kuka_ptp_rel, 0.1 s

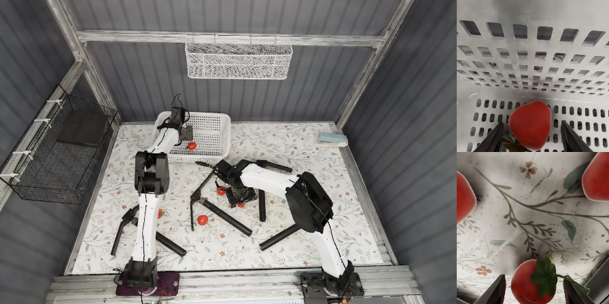R joints 47 128 97 -61 9 28, 296 -14 24, 7 -13 -99, 33 -93 14, 57. L joints -5 150 129 -30 -4 -7, 649 264 32, 62 2 -79, 5 -100 1, 58. Camera -122 60 912, 60 -2 -80, 0 -100 2

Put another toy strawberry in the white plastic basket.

R: PTP_REL {A1 -0.77, A2 -2.35, A3 -0.28, A4 -1.58, A5 0.15, A6 3.89}
R: GRIP(58.0)
L: PTP_REL {A1 -0.16, A2 -1.90, A3 -0.41, A4 -2.53, A5 -0.12, A6 -1.22}
L: GRIP(58.6)
